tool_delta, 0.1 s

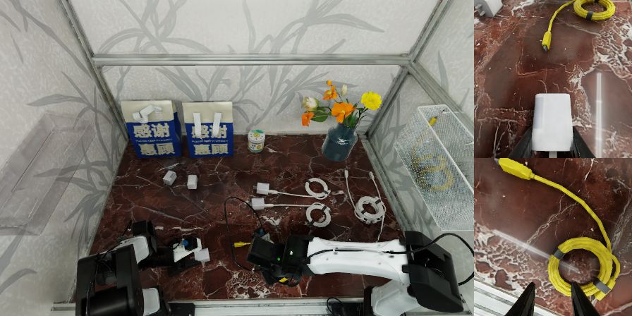R 110 817 234, -11 97 22, 88 -1 47, 37. L -131 855 278, 78 60 19, 25 -1 -97, 35. Camera 875, 0 77 63, 100 -1 0

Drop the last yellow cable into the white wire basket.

R499499511500500505501 L500500500500500500465
